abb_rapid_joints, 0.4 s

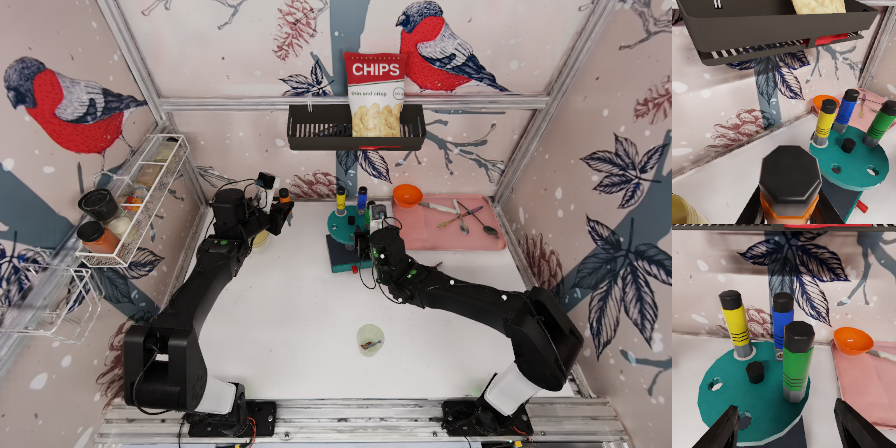R joints 45 94 62 14 34 10, 413 -39 233, 95 14 -26, 15 -99 1, 65. L joints -5 82 65 1 29 8, 444 189 298, 80 -54 -26, -56 -83 0, 26. Camera -131 57 885, 65 0 -76, 0 -100 0
T_ROB_R: MoveAbsJ [44.9,93.7,61.5,14.0,34.1,10.1], vmax, fine, tool0;
T_ROB_R: g_MoveTo 65.2;
T_ROB_L: MoveAbsJ [-4.5,82.2,65.0,1.1,29.2,8.2], vmax, fine, tool0;
T_ROB_L: g_MoveTo 25.8;

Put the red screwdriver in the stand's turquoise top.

T_ROB_R: MoveAbsJ [41.5,87.9,57.4,9.2,27.1,1.8], vmax, fine, tool0;
T_ROB_R: g_MoveTo 44.2;
T_ROB_L: MoveAbsJ [-12.4,85.6,67.9,2.4,21.7,5.6], vmax, fine, tool0;
T_ROB_L: g_MoveTo 0.0;
